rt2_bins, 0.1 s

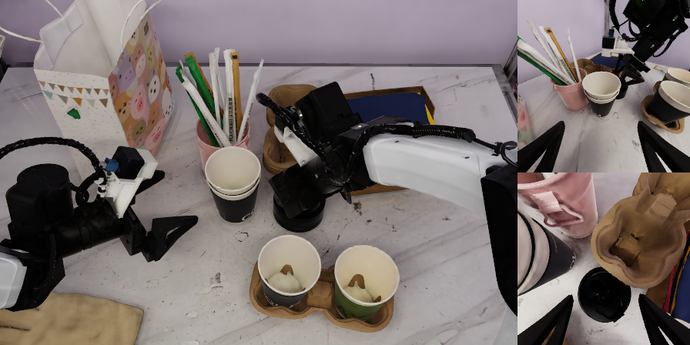R 364 -90 76, 41 28 -87, 57 -82 0, 87. L 299 108 133, 56 -78 -27, -81 -59 2, 92. Camera -104 -30 722, 61 2 -79, 2 -100 -1

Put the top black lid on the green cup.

0 128 128 125 128 128 128 19 128 128 128 128 128 128 0
